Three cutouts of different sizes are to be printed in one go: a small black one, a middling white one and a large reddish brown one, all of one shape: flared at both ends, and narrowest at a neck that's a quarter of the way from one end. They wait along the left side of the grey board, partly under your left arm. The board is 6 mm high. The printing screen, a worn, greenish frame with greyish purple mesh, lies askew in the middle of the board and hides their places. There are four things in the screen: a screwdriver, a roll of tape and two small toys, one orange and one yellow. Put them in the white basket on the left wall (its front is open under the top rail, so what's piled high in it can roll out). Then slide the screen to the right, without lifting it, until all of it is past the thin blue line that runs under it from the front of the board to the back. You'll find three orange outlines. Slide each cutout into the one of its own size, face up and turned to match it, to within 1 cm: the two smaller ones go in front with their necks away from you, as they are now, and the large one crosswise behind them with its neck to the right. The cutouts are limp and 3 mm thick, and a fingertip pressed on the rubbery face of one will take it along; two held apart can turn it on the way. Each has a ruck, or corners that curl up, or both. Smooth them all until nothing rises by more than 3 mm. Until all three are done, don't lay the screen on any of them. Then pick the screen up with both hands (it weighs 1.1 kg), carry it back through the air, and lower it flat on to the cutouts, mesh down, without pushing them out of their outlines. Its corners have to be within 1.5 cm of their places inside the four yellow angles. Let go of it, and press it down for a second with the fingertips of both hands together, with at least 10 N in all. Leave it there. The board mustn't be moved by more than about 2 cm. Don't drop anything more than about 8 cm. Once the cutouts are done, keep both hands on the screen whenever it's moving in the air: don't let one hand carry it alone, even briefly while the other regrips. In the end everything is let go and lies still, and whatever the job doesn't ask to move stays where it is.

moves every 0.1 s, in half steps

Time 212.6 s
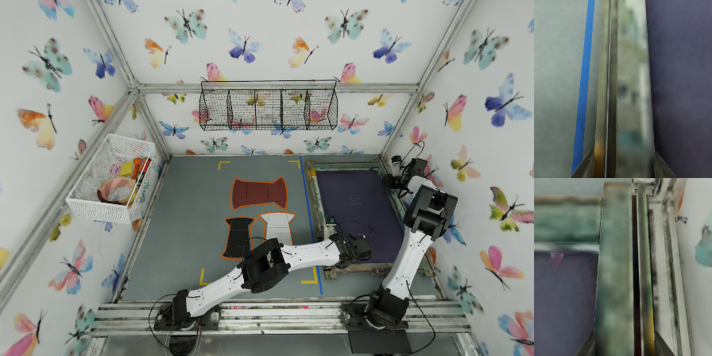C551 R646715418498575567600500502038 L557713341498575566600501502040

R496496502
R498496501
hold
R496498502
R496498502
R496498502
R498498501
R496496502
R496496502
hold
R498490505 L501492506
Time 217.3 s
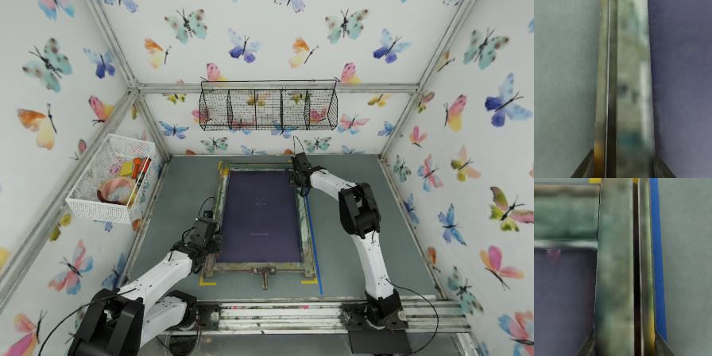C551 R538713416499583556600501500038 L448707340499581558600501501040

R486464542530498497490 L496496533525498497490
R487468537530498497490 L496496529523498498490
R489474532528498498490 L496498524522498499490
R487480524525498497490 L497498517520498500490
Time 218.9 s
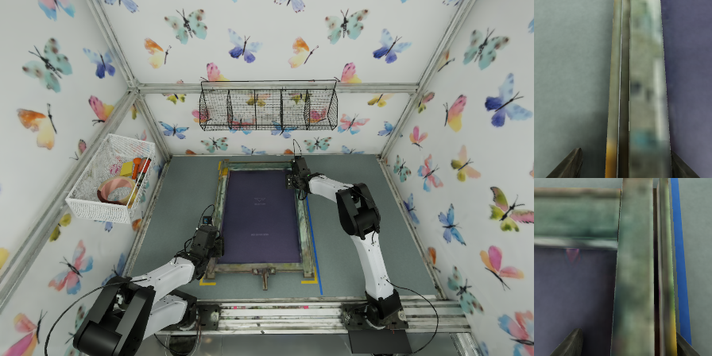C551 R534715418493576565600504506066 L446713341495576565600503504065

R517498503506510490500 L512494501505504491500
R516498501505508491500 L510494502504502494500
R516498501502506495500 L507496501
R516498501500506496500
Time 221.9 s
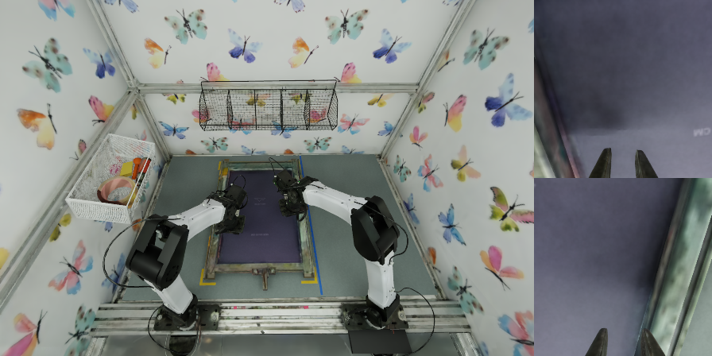C551 R525704367500597526597494523027 L467708350502598518599500486021

R460540415476492509493 L500502496494502501500
R459542422477492508495 L500502496494502501500
R463526449485496509500 L497506495495502503500
R468514471492498511500 L497506495495502503500
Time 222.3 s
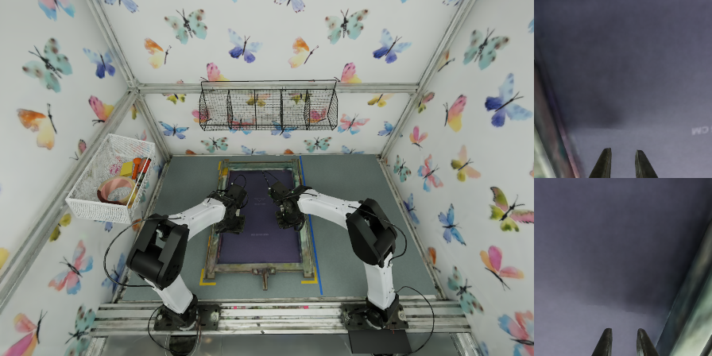C551 R522709356499599517596496527021 L468708350502599516599500486021

R477508489496500511500 L498504496
R481506491498500510500
R480504496498500510500
R479502497498498510500
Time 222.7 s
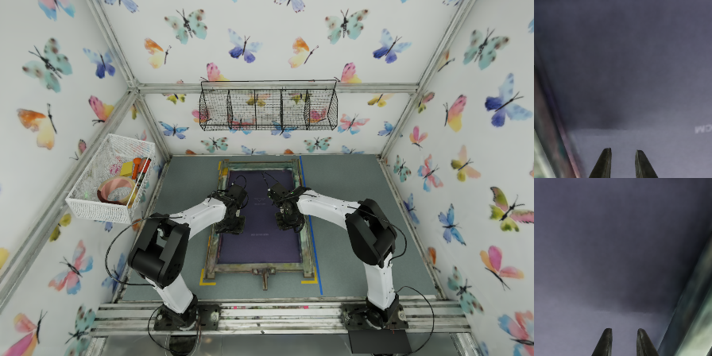C551 R522710355499599515596497527021 L467708349501599515599501485021

R481500498500498509500
R485500501501498506500
R489500501
R496500500
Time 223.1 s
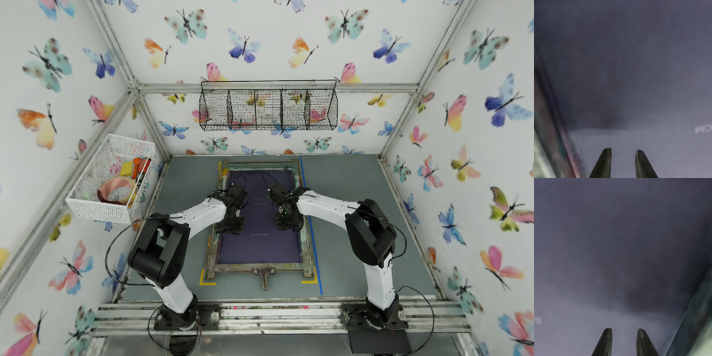C551 R520710355495599515596500527021 L467708349501599515599501485021

hold
hold
hold
R502512499 L501510502
R503522501 L501522502
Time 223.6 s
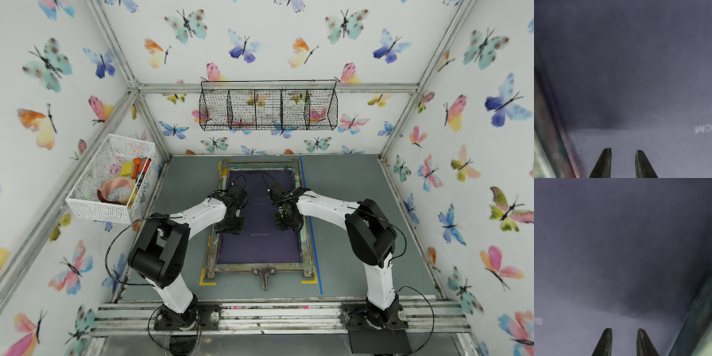C551 R519710355495599515596501527021 L467708349501599515599501485021

R503530501 L501530502
R501532502 L499536498
R500532504 L497538495
R499534503 L497536493
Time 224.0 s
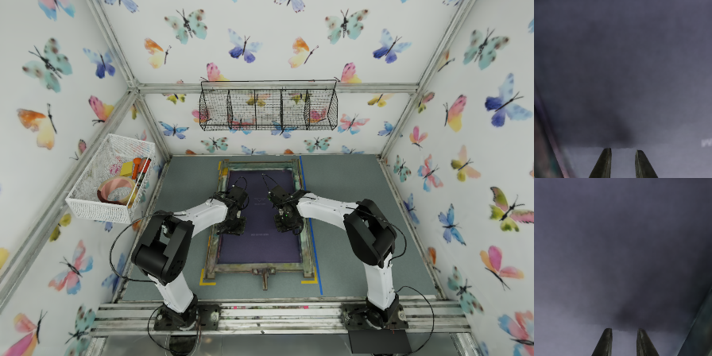C551 R520713355494599516596501527021 L468712350502599515599501485021

R501538502 L497534495
R503542501 L497534495
R504546500 L499532494
R503546501 L498532492
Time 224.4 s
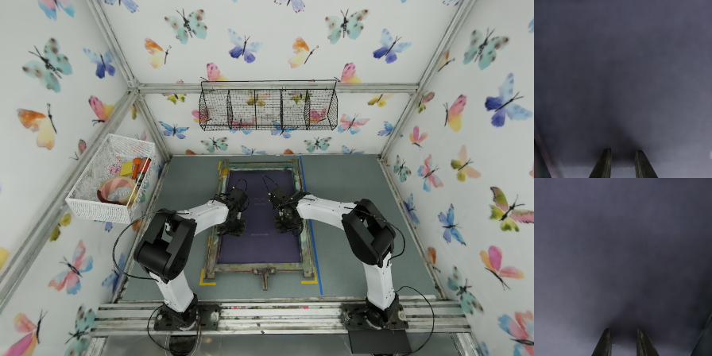C551 R519715355494598517596502527021 L468714350502599516599501485021

R504538498496500495500 L498530492
R504538498496500495500 L497530493
R504538498496500495500 L497530493
R504538498496500495500 L498530492
R504538498496500495500 L497530493
R504538498496500495500 L496530491
R504538498496500495500 L498530492
R504538498496500495500 L498530492
R504538498496500495500 L498530492
R504538498496500495500 L498530490
R504538498496500495500 L497530493
R504538498496500495500 L498530490
R504538498496500495500 L498530492
R504534498496500495500 L497530493
R504528498496500495500 L497528493
R504528498496500495500 L498528492
R504530498496500495500 L498530492
R504530498496500495500 L497530493
R504530498496500495500 L497528493
R504530498496500495500 L498530492
R504528498496500495500 L497530493
R504516498496500495500 L498516492
R504504498496500495500 L498504492
R504486498496500495500 L498486492
R503468501 L497470493
R501438502 L498438492
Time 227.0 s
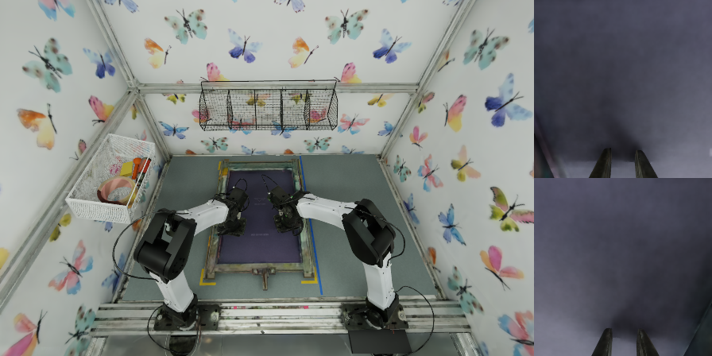C551 R519713355495599516596501527021 L468713350501599514599501485021

R501412502 L499408494
R510402493508500503521 L493398486512500497521
R518400483518500505521 L486404471518500496521
R527412474524500504537 L480422452522500499537
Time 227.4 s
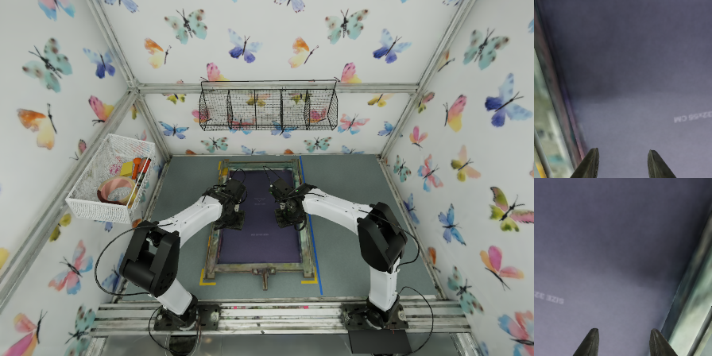C551 R520699354491597521596503528048 L468697350505597523599499485047

R534430469528502502527 L475438443524500500527
R536442474530502503540 L472448445527498501540
R535444481535504504527 L471450452529496500527
R520456500528504502514 L477466471522494499514
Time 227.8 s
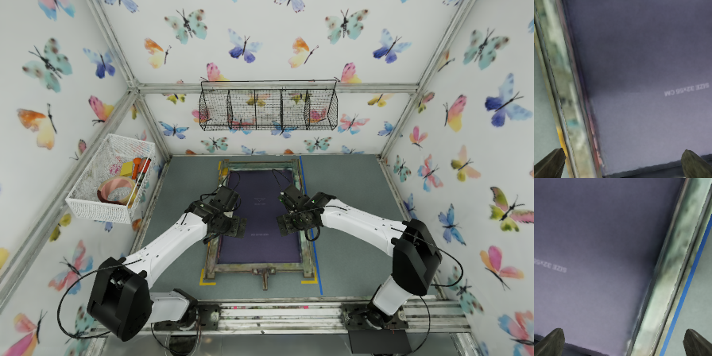C551 R525690346488594532596502529093 L466687342508593537598499482092

R508472512521504501500 L482486486512494501500
R500490520511506499500 L487504495504494503500
R503502516507504497500 L489512494500494504500
R503502512505504497500 L490512494499494503500
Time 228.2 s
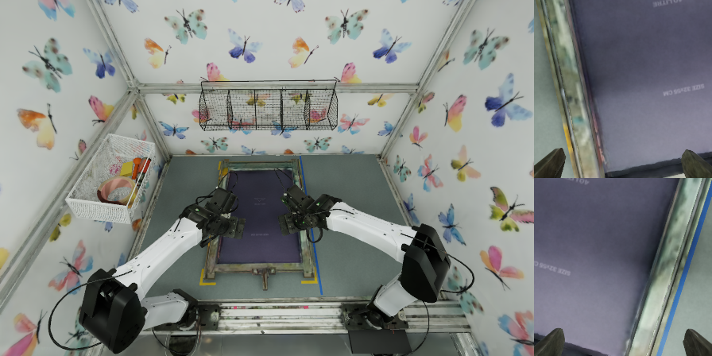C551 R526687347487592537596502529093 L465685342508591540598499483092

R501502513505504497500 L490512494499494503500
R502502510 L494508496
R501504506
R502506504
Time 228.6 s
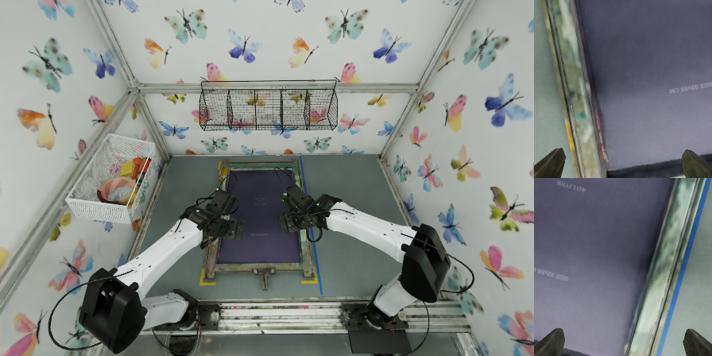C551 R526686348488591540596501527093 L464687341506592539599500485092

R501506502
R500506500
R500506500
R500504500 L501496502
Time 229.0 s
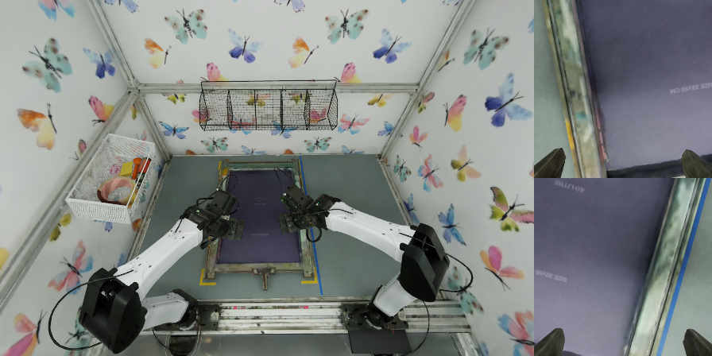C551 R526687348489591539596500527093 L464687341505592539599501485092

hold
hold
hold
hold
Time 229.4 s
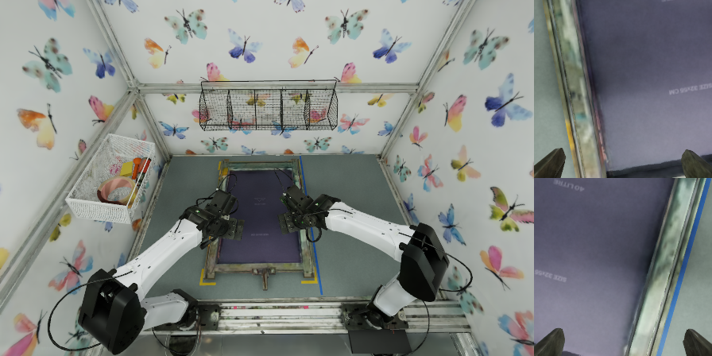C551 R526687348489591539596500527093 L464686341506592540599500485092

hold
hold
hold
hold
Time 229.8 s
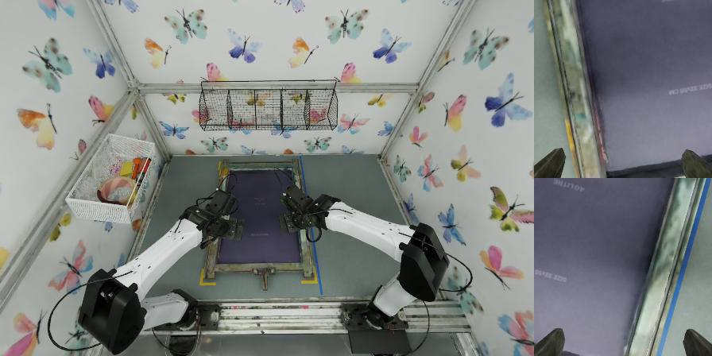C551 R526687348489591539596500527093 L464686341506592540599500485092

hold
hold
hold
hold
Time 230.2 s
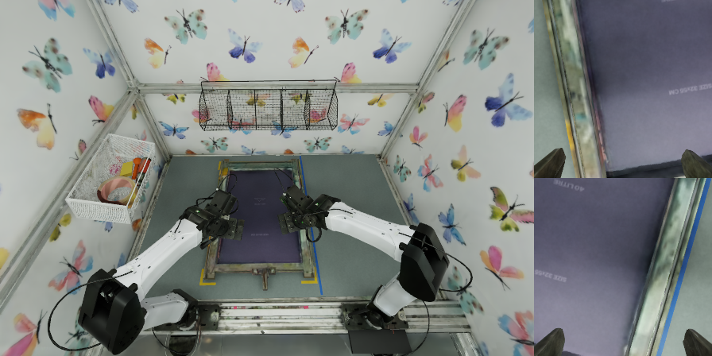C551 R526687348489591539596500527093 L464686341506592540599500485092

hold
hold
hold
hold
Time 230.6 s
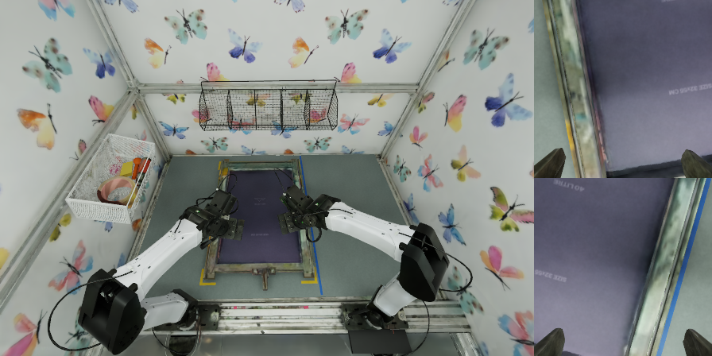C551 R526687348489591539596500527093 L464686341506592540599500485092

done
